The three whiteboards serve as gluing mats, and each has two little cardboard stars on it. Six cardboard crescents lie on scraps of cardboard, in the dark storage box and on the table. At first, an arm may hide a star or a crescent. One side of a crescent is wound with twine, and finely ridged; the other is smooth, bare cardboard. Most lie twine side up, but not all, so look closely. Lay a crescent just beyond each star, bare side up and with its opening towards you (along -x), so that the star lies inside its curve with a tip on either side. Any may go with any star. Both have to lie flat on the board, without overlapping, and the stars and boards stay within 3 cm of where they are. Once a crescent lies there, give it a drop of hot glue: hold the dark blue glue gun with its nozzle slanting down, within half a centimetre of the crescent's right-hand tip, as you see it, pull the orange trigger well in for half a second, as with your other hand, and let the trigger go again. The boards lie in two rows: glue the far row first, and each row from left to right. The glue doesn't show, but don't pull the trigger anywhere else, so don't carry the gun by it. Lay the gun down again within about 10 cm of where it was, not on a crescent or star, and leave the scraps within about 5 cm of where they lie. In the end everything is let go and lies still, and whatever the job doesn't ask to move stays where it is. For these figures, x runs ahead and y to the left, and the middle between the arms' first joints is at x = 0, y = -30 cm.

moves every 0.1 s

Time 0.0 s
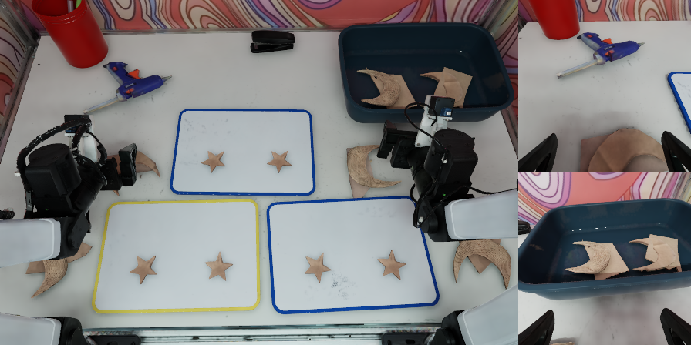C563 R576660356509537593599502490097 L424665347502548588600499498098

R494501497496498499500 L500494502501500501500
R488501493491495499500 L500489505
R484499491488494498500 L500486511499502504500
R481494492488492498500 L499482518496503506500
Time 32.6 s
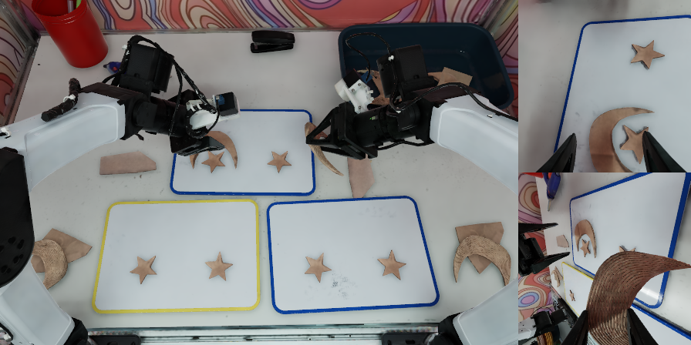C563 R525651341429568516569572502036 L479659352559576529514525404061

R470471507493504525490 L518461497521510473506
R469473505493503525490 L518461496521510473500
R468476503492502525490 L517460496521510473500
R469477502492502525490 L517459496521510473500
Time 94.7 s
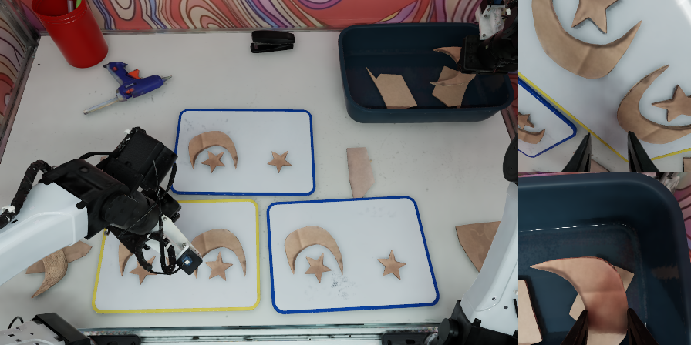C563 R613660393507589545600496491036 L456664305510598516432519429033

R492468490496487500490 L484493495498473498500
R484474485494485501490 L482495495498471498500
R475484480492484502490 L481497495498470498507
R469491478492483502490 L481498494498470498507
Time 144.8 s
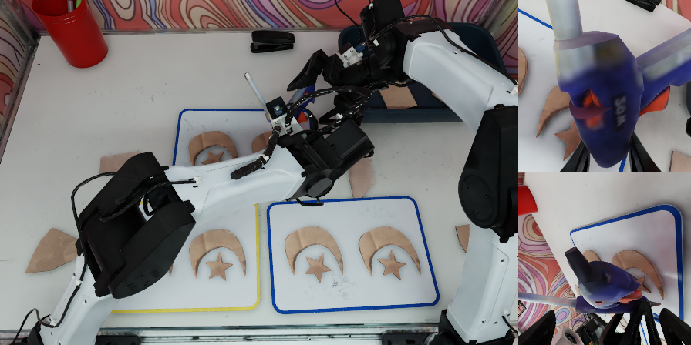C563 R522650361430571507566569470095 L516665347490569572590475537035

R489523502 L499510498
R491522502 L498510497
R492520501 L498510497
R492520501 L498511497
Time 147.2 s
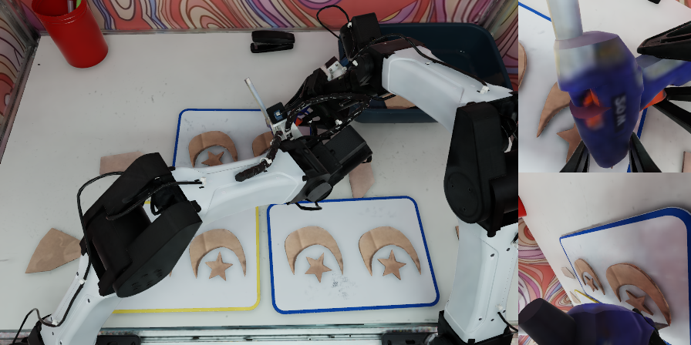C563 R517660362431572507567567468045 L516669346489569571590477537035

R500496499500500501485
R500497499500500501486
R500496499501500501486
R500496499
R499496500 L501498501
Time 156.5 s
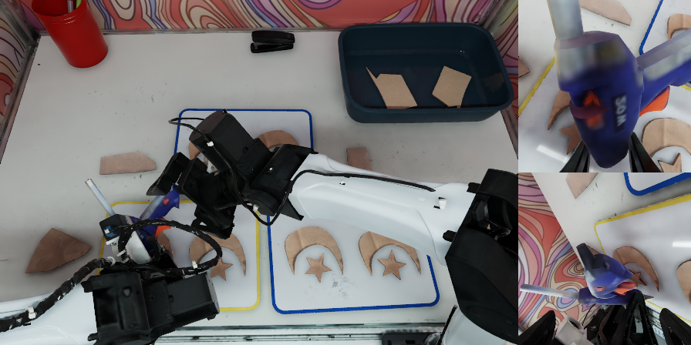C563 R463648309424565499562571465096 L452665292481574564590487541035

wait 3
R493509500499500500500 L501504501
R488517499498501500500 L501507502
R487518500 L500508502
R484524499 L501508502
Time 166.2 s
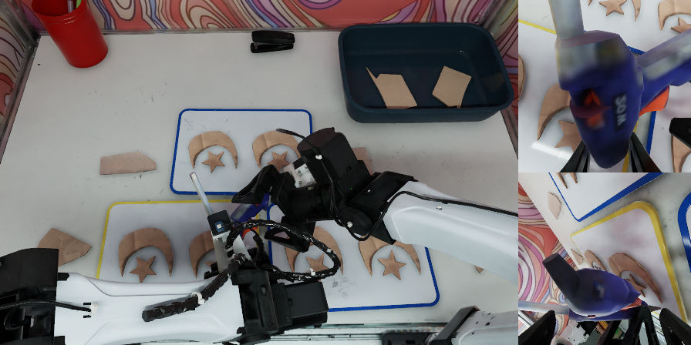C563 R496656307421562502555571456095 L489667292484575564594492532034

R488510506501503500500 L497507500
R489510506 L497507500
R490511506 L496507500
R489510506 L496508500
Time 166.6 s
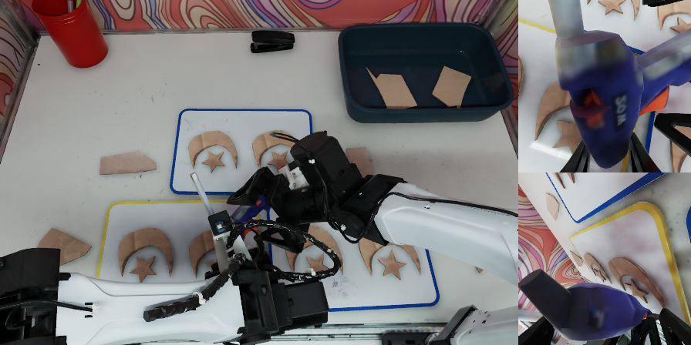C563 R493659307421562503554571456095 L489667292485575564594492532034

R490508505 L496507500
R492506505 L496507500
R494504505 L496506499
R495504505 L495506499
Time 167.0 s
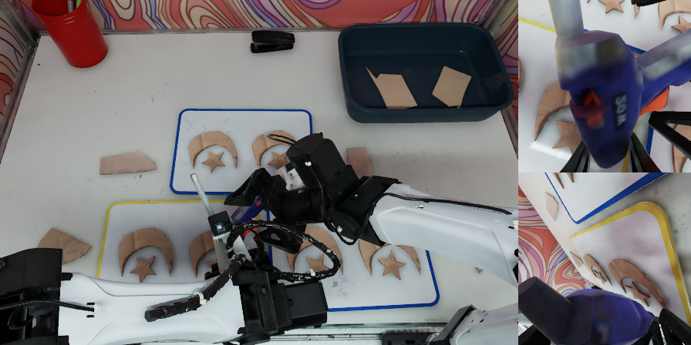C563 R492659307421561503554572456095 L489668292485575564594492532034

R495504505 L496505500
R496505504 L498503500
R496504504
R497501503
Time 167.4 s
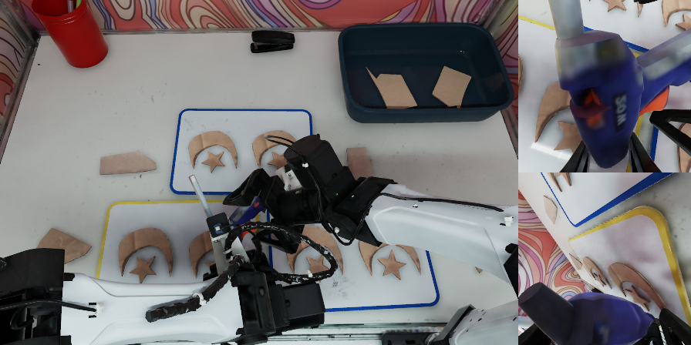C563 R492661308422562504554571455095 L488669292485575564594492532034

R498499502
R499498502
R499498501
hold
hold
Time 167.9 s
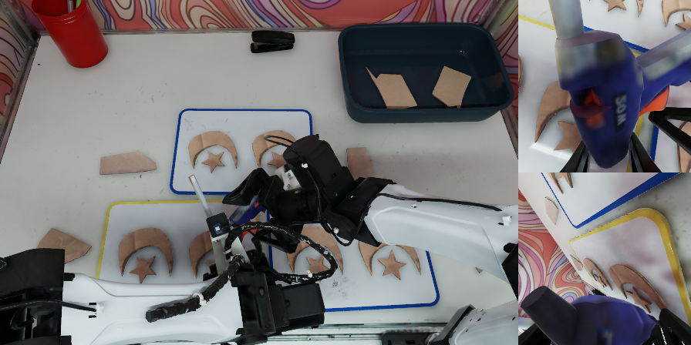C563 R491661308422562505554572455095 L488669292485575564594492532034

R500499501500500501460
R501499502500500501460
R501499502500500501460
R499495502502500502472 L502502498
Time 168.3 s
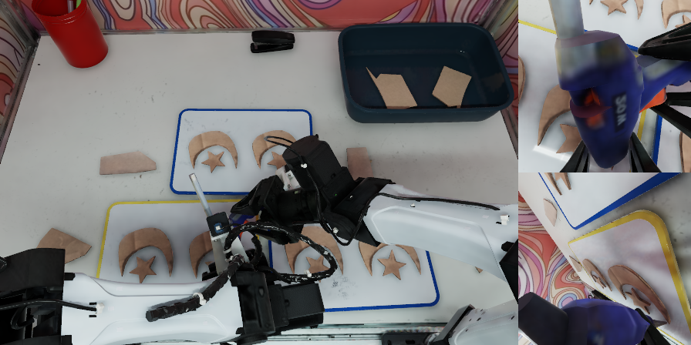C563 R491661308422562505554571455049 L488669293484574565595493531034

R499496500501499502481 L502501499
R500498500501499501485 L502501499
R501497501501499501485 L502501499
R500498499501499501485 L502501499
R500498499 L502501499
R500498500 L502500499
R500498499 L502500499
R500498499 L502500499
R500498500 L502500499
L502500499
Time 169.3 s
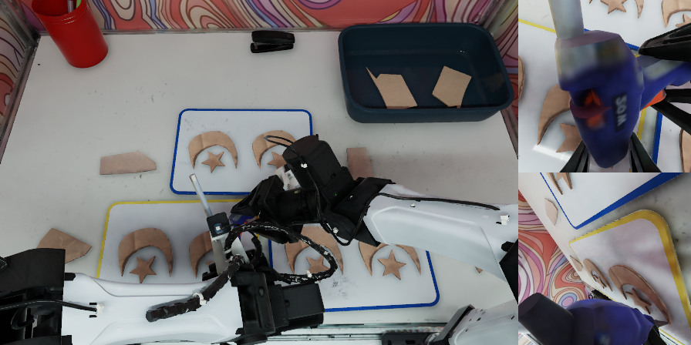C563 R491661308422562505554571455045 L488669292484574565595493531034

hold
R500498500
R500498500
hold
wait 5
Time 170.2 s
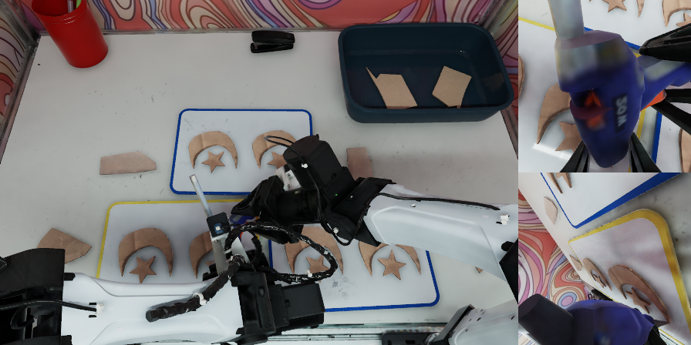C563 R491661308422562505554572456045 L488669292484575564595493532034

R499498500500500500535
R499497500500500500535 L501499500
R500493501500500500539 L501497500500501499490
R501492502501500498517 L500494501501502500490
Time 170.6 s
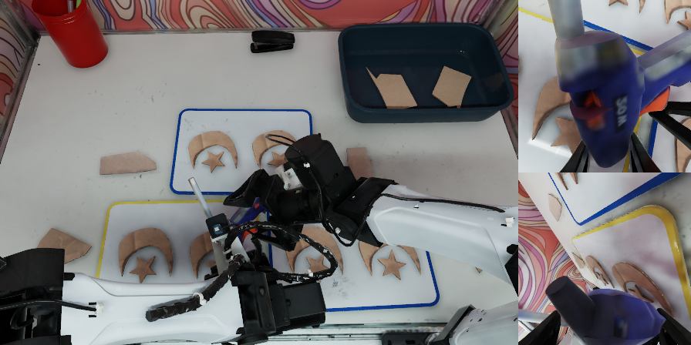C563 R491659308420560505553573457091 L489669292486577562593490534034

R507490501500500496509 L499489503503502500490
R513486500499500494500 L498485504504502499490
R521477500499500493500 L498482504504502498490
R526470499500500492500 L498481504504502498490
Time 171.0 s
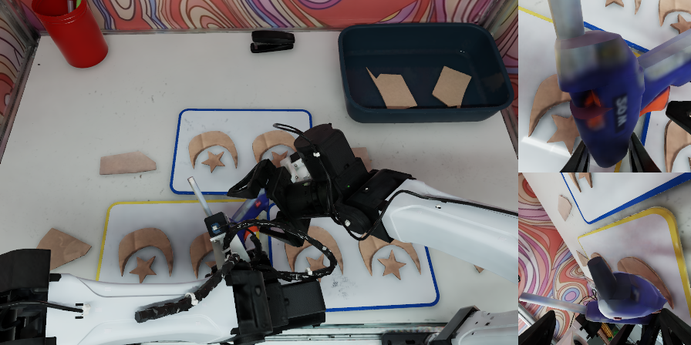C563 R494652310420560507553575460095 L490667292489577562593485534034

R524478496498500492500 L497484504504502500490
R531479491495502491500 L501476505503505501490
R538479488491505491500 L505467505503507503490
R546485489490506492500 L517466505502509503490
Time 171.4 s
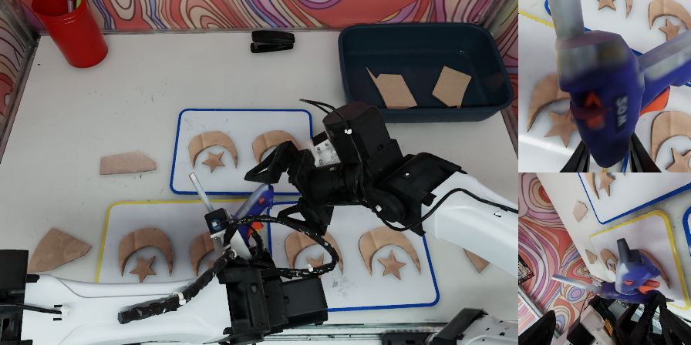C563 R503639310421560511552575460095 L493662292494578562593481533034

R548491489491506493500 L524472505502510504490
R549502488490504493500 L526483504502510507490
R536511486489502492500 L515494503502508510490
R536515485489501493500 L517501503502508511490
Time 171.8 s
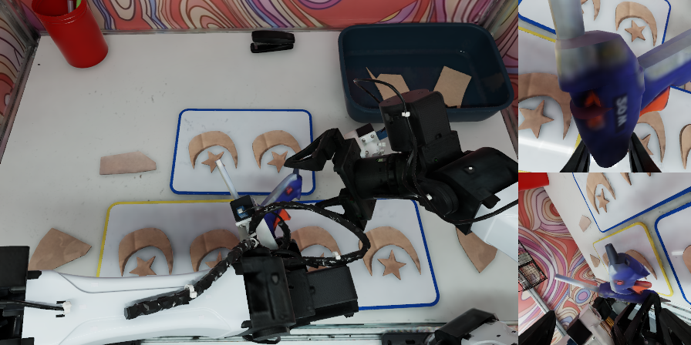C563 R517634311422561517549575455095 L503656293499578562594479528034

R538517485490502494500 L522501502502509510490
R541516486490503495500 L529499503502509508490
R544519484490503495500 L533499503502510507490
R543521482488501496500 L533500503502510507490
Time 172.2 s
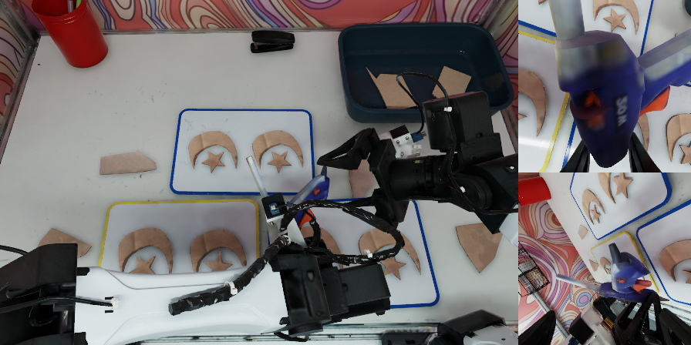C563 R530634311424562522546574452095 L515657293502579561595480523034

R540522481488501496500 L530501503502510508490
R538525480488501497500 L531504502502510508490
R533526478488500498500 L529506502502510508490
R530525479488500499500 L527507502502509508490
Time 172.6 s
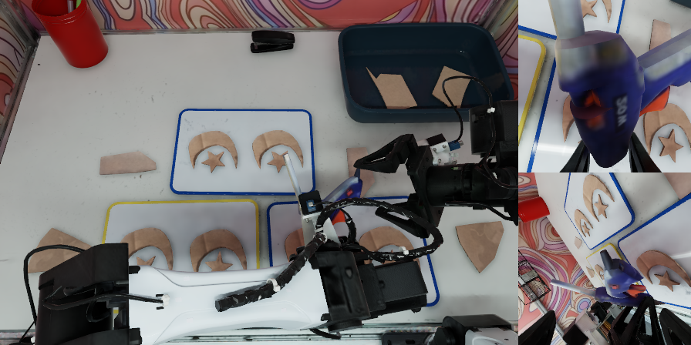C563 R543638311427563526544572447095 L527658293505580559597481517034

R519520480488498499500 L517506502502508508490
R510523481488497500500 L510508503503507508490
R505526482488498501500 L504510503503506507490
R503526483488499501500 L504511503503506507490
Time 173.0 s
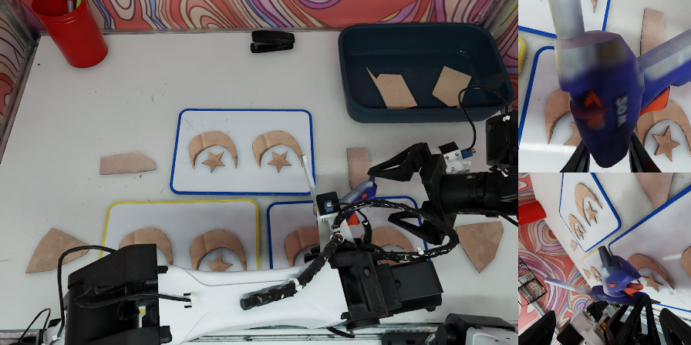C563 R548642309427564525545572446095 L531661293506581558598483514034

R503523486488500501500 L505510504503506506490
R502519489489500501500 L506508504503505505490
R502519490490501501500 L506506505504505504490
R502519490490501501500 L506505506504505503490
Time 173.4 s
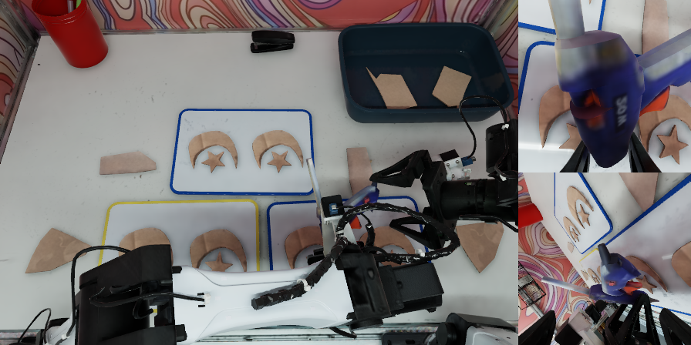C563 R550645309428564525544571444095 L532664293505582557598485512034

R502519489490501501500 L506505506504505503490
R502517490490500501500 L505506506504504504490
R500514490490500501500 L503505505504504504490
R498512490490499502500 L501503505504503504490
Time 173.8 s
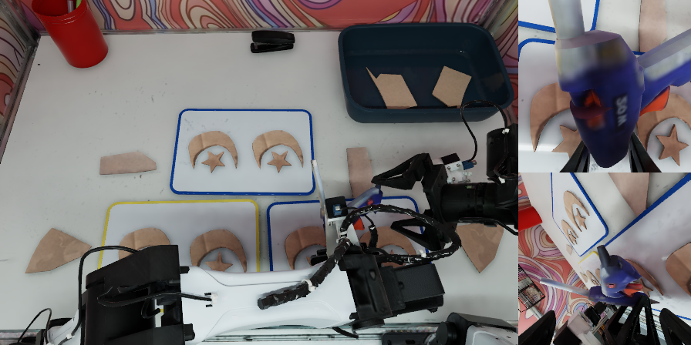C563 R551647309428565526543571444095 L534666293506582557598485510034

R498511489490499502500 L500500505504503504490
R498511488490499502500 L500500505504503504490
R498511488489500501500 L500500505504503504490
R497510488489500501500 L499500505504503504490
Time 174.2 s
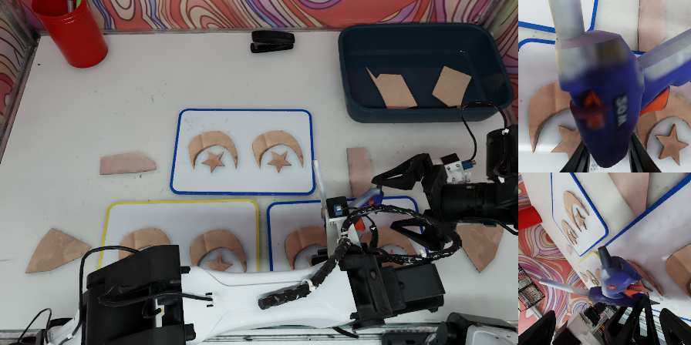C563 R551648309428564525543570444095 L534666293507582557599486509034

R497509489490500501500 L499499505504502503490
R498506490492500501500 L499498504504502502490
R499504492494500501500 L499498504504501502490
R499502495496500500500 L499498504
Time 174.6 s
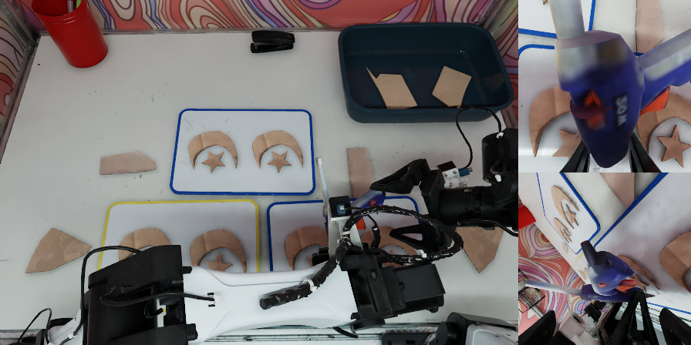C563 R551650307427565521542567439095 L534666294506581559599488507034

R500501498 L499499503
hold
hold
hold
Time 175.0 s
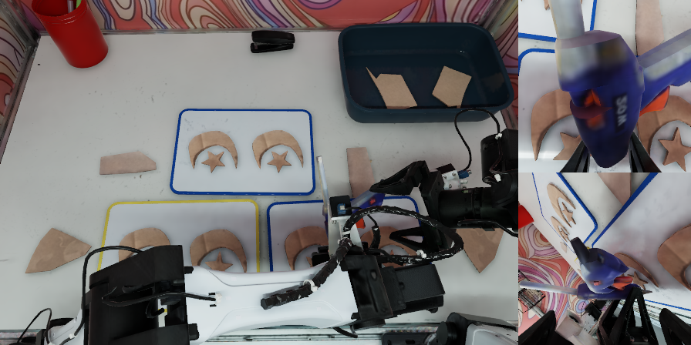C563 R550650306427565519542566438095 L534666294505580560599488506034

hold
R492509504502500499500 L501504498
R486516506 L501507496
R486517506502501498500 L501507496
R490515511504502498500 L501507496
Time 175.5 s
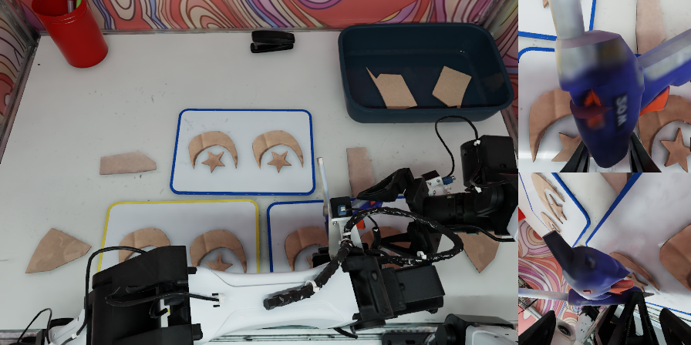C563 R546655304426566516544564437095 L534667294505580560599489506034

R492512515505503498500 L501506497
R492512514505503498500 L500506497
R494510513504503498500 L499506498
R496508512504502499500 L499506498
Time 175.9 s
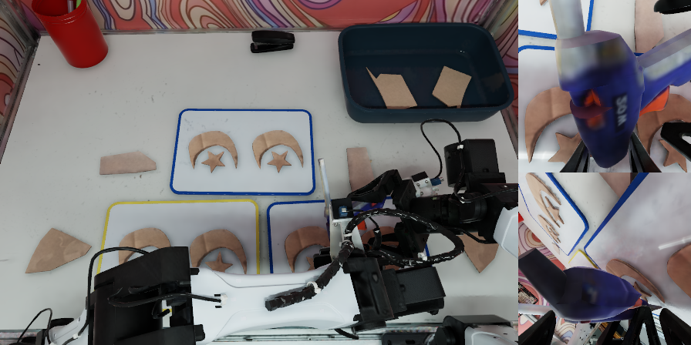C563 R543658306427566517544564437095 L535667294506580560599488506034

R497507512504502499500 L498506498
R496508510504502499500 L498507497
R496508508504501499500 L497507497
R496507509504501499500 L497507497
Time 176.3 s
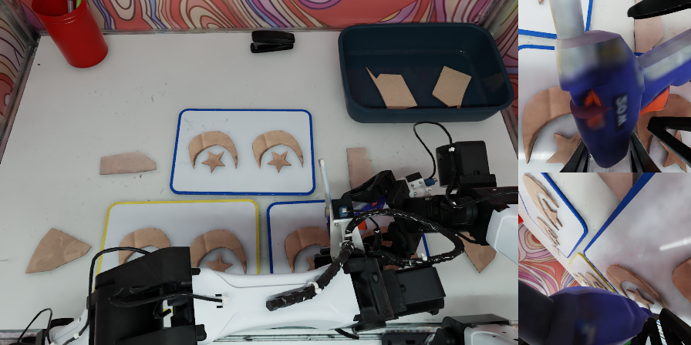C563 R541661307427566518543565437095 L535668294506580560599488506034

R497505509504501499500 L497507497
R499503508504501499500 L497507497
R500502507504501499500 L496507497
R501501506503501498500 L496506498
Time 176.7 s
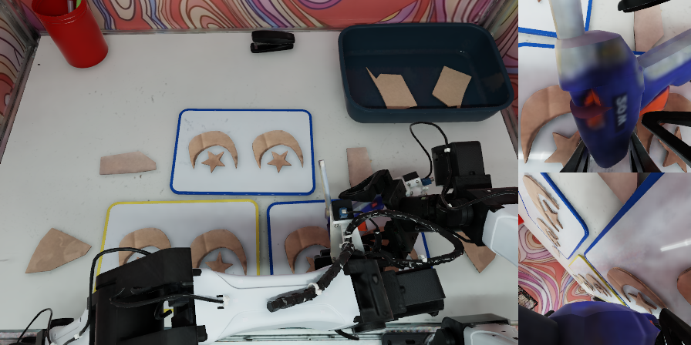C563 R540662308427566518543565438095 L535669294506580560599488506034

R501501505503501498500 L496505499
R501501505503501499500 L498503500
R502501505503501499500
R501501504
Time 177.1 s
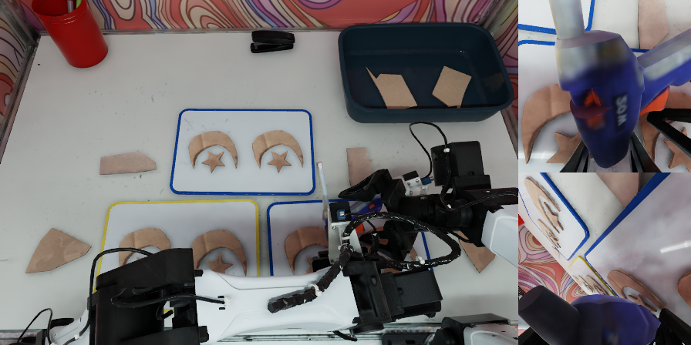C563 R540662308427566519543565438095 L534669293506580560599488507034

R501500503
R501500502
hold
hold
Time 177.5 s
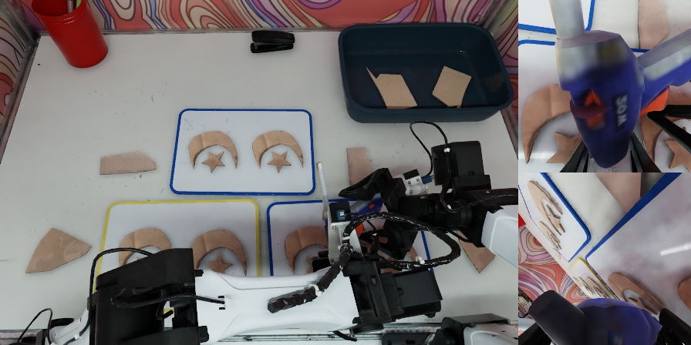C563 R541662309428566520543566439095 L534669293506580560599488507034

hold
hold
R501500500500500500460
R502500500500501500460
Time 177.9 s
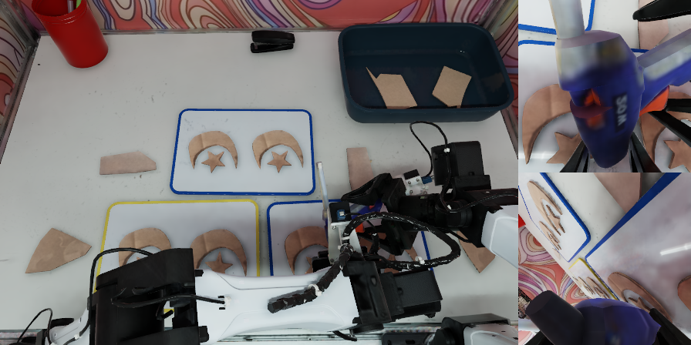C563 R541662309428566520544566439076 L534669293505580560599488507034

R502500500500501500460
R499495502501500502473 L501502496497501500490
R499496501501500502481 L501500498
R499497500500500501485 L501500498
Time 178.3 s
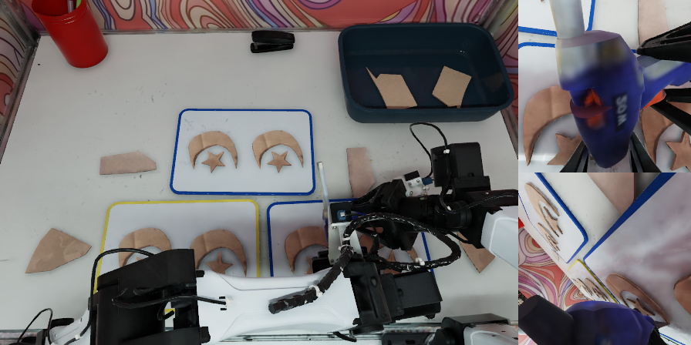C563 R541663309429567521544565438045 L534670294505579561599489506034

R499497500500499501485 L501500498
R499497500500500501485 L501500497
R499497500 L501500497
R499497500 L501500498
R499497500 L501500498
R499497500 L501499498
R499497501 L502499498
R499497501 L501499498
R499497501 L501499499
R499497501
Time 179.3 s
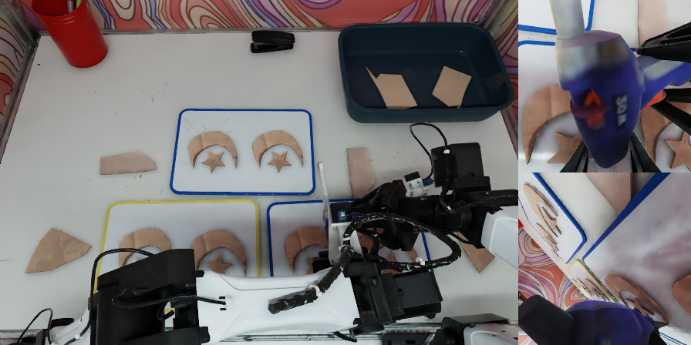C563 R541663308429568520544565437045 L534670293505580560599489506034

R499497501
R499496502
R499496502
R499497502
R499497502
R499497502
R499497502
R499496502502499501535 L500498500
R499495502502499501535 L500498500
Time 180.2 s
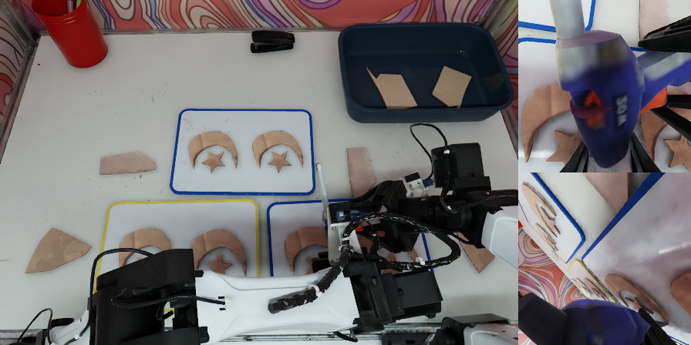C563 R541663308429567520543565437067 L535670293506580559599487508034

R499493502502499500539 L501496500501501499490
R502494502502500498517 L500492503503502500490
R508490499501500497509 L500489503503502500490
R513487495499501496500 L499487503503502500490
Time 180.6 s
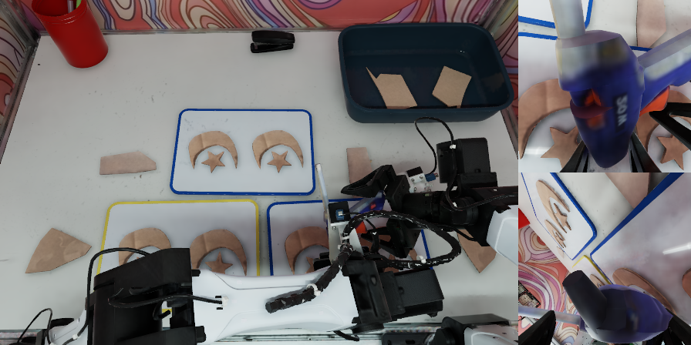C563 R541658309428565522542567438096 L536668293508581558598483509034

R520479492499500495500 L499486503503502500490
R524474490500499494500 L497486503503502501490
R522480488499498493500 L497488503503502501490
R523480480495500493500 L499473506504505500490
